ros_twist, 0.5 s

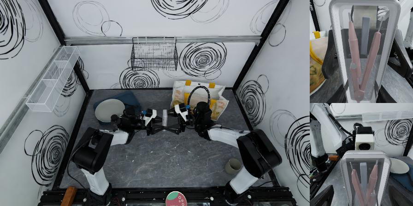R 299 2 239, -3 100 -2, 100 3 -3, 84. L 306 10 202, 1 -100 -1, -100 -1 2, 43. Camera -129 60 892, 64 -1 -77, -2 -100 0

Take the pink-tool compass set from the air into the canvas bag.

right_twist: {linear: {x: 0.001, y: -0.001, z: -0.001}, angular: {x: -0.01, y: 0.01, z: -0.01}}
right_gripper: {position: 0.024}
left_twist: {linear: {x: 0.001, y: 0.000, z: -0.001}, angular: {x: 0.01, y: 0.00, z: 0.00}}
left_gripper: {position: 0.000}
